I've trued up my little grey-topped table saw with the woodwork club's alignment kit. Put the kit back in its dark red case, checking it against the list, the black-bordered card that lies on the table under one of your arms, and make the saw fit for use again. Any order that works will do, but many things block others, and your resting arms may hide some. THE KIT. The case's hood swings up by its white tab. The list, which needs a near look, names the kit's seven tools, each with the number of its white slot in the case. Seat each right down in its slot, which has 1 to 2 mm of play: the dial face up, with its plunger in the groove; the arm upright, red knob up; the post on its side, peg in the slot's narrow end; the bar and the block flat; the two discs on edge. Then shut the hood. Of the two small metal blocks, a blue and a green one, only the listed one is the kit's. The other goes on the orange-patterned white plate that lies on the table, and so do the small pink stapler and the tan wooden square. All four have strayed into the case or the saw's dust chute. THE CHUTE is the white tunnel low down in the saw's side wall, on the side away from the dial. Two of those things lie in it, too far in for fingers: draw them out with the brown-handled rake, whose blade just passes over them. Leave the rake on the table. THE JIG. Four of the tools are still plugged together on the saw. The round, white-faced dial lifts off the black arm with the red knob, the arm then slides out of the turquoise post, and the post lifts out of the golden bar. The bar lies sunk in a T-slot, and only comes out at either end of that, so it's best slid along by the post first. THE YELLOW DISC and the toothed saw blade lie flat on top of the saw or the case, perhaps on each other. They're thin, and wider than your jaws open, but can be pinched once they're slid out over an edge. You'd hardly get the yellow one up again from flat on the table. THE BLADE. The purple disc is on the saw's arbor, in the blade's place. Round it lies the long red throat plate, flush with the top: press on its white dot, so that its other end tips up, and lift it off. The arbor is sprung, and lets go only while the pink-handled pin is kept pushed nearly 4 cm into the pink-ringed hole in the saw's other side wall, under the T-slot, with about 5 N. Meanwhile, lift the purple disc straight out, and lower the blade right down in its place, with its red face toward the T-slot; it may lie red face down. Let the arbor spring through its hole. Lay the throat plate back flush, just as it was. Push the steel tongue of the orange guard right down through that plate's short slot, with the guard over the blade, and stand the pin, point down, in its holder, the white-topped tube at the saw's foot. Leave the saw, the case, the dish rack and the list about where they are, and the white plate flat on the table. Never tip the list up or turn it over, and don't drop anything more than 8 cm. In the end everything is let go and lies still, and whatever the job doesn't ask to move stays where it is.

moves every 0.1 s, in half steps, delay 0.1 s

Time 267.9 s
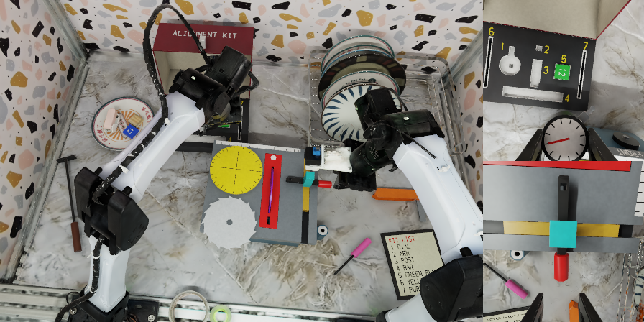C565 R558685323474597503510499599032 L491684366501590544598492515041

R490508501 L378566594521406506490
R492508501 L392566576519420508490
R492508501 L403566561515434511490
R492508501 L422558545513448513490
